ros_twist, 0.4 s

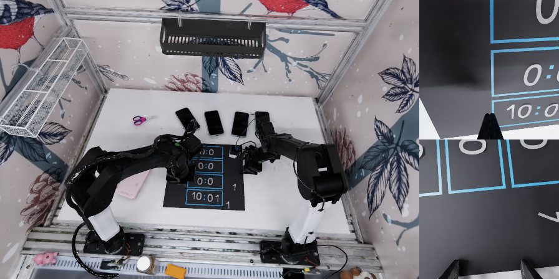R 331 -153 16, 4 49 -87, 100 -9 0, 63. L 225 83 47, -3 -9 -100, 0 -100 9, 0. Camera -113 -13 872, 55 1 -83, 5 -100 2

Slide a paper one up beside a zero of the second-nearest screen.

right_twist: {linear: {x: 0.000, y: 0.000, z: 0.000}, angular: {x: 0.00, y: 0.00, z: 0.00}}
right_gripper: {position: 0.064}
left_twist: {linear: {x: 0.137, y: 0.164, z: -0.005}, angular: {x: -0.05, y: -0.03, z: -0.23}}
left_gripper: {position: 0.000}
